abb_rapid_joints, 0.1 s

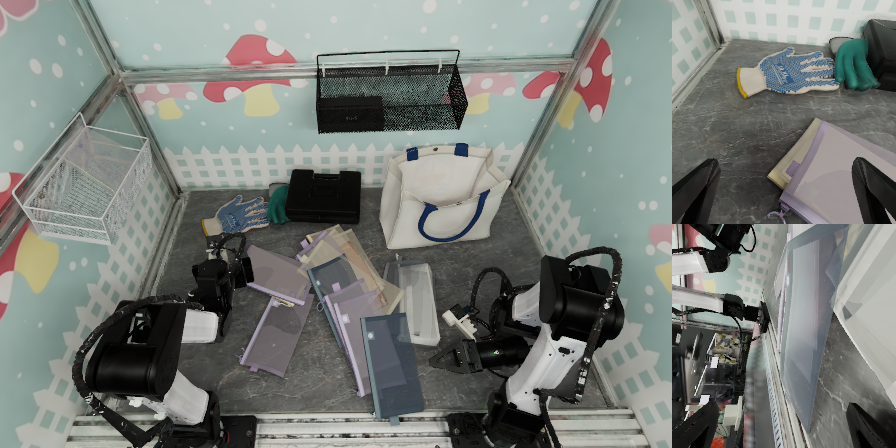R joints -19 109 30 -66 -65 -74, 132 -189 63, -5 97 -25, 29 -22 -93, 92. L joints -4 89 22 46 -13 -4, 390 319 99, 92 17 -36, 18 -98 0, 92. Camera -150 27 886, 64 0 -77, -1 -100 -1
T_ROB_R: MoveAbsJ [-18.6,109.3,30.0,-66.3,-64.7,-74.4], vmax, fine, tool0;
T_ROB_R: g_MoveTo 91.8;
T_ROB_L: MoveAbsJ [-4.4,88.7,21.6,46.1,-12.7,-4.2], vmax, fine, tool0;
T_ROB_L: g_MoveTo 91.8;

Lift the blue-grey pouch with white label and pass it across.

T_ROB_R: MoveAbsJ [-18.1,110.6,29.5,-67.2,-67.0,-74.7], vmax, fine, tool0;
